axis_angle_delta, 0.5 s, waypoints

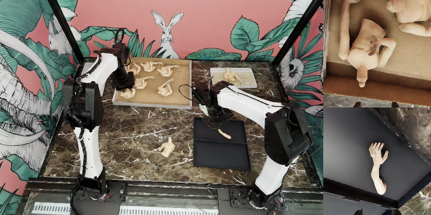R 277 -177 86, 5 -34 -94, 60 -74 30, 27. L 440 245 103, 13 -6 -99, 20 -98 9, 29. Camera -119 46 831, 54 3 -84, 5 -100 -1

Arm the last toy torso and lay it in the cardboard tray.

right rotation: -0.79 -0.49 0.37 0.1; gripper: 2.7
left position: -14.9 -16.0 -0.2; rotation: -0.48 0.46 -0.75 32.8; gripper: 3.2
